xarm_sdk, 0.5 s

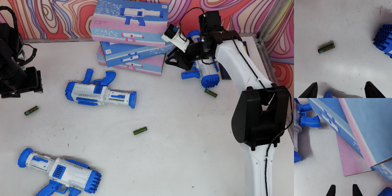R 554 -122 121, 28 69 -67, 90 -43 -6, 22. L 413 330 142, 12 4 -99, 24 -97 -1, 65. Camera 20 -17 795, 49 -3 -87, -3 -100 2
right.set_servo_cartesian([554.5, -122.2, 120.5, -175.1, -47.7, 60.8])
right.set_gripper_position(204)
left.set_servo_cartesian([413.2, 330.0, 142.4, -179.6, -7.3, 13.5])
left.set_gripper_position(593)

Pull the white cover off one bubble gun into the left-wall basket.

right.set_servo_cartesian([494.1, -73.8, 147.3, -180.9, -47.5, 67.0])
left.set_servo_cartesian([365.5, 322.9, 143.4, -178.9, -3.7, 27.5])
left.set_gripper_position(596)
